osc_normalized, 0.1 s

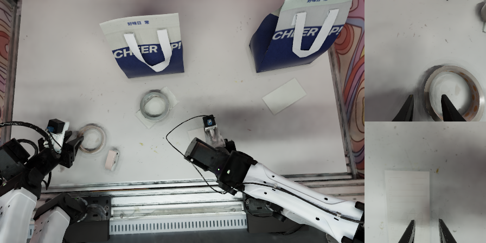R 169 -122 43, 35 2 -94, 22 -97 7, 31. L 220 315 40, 63 -32 -71, -43 -90 2, 39. Camera 128 -26 773, 17 0 -99, -4 -100 -1

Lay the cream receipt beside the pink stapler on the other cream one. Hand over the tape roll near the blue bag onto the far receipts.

[0.001, -0.003, -0.029, 0.000, 0.000, 0.000, 0.30, 0.009, -0.011, -0.033, -0.003, 0.005, -0.002, 0.14]
